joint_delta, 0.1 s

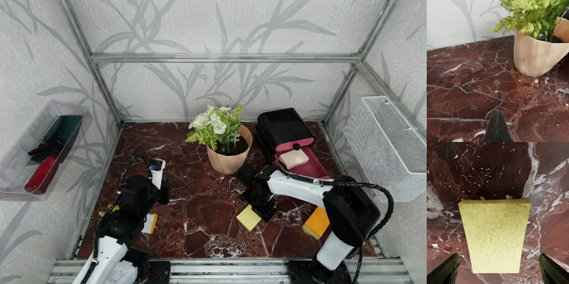R joints 43 99 61 -54 0 89, 210 -111 48, -2 -1 -100, -73 -68 2, 89. L joints -15 36 28 -17 2 0, 264 224 208, 86 -27 -43, -30 -95 1, 0. Camera -131 57 882, 64 0 -77, 0 -100 0

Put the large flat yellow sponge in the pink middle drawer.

R501508479542500505501
